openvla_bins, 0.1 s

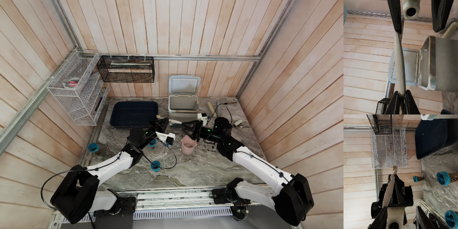R 63 63 708, -90 -24 36, 11 68 73, 37. L -25 30 723, 70 -59 39, 11 63 77, 11. Camera 865, 3 -62 -79

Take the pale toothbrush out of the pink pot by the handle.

128 128 128 128 128 128 107 128 128 128 128 128 128 0
